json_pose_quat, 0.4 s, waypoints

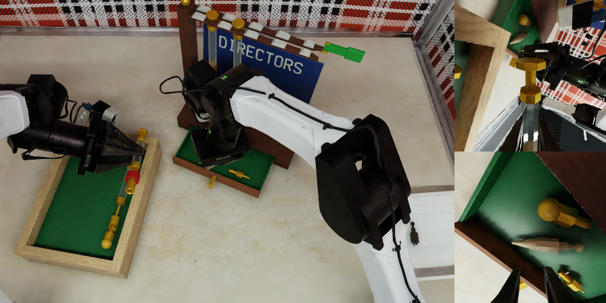R 347 -2 44, -5 14 -99, 30 -94 -15, 24. L 323 145 131, -6 -92 -40, 32 -39 86, 14. Camera -6 0 755, 47 -4 -88, -2 -100 3
{"right": {"position": [0.347, -0.002, 0.044], "rotation": [0.073, -0.985, -0.156, 0.016], "gripper": 0.024}, "left": {"position": [0.323, 0.145, 0.131], "rotation": [0.537, 0.827, 0.121, -0.115], "gripper": 0.014}}

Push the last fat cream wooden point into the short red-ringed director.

{"right": {"position": [0.356, -0.002, 0.065], "rotation": [0.067, -0.997, 0.044, -0.022]}, "left": {"rotation": [0.538, 0.827, 0.121, -0.114], "gripper": 0.000}}
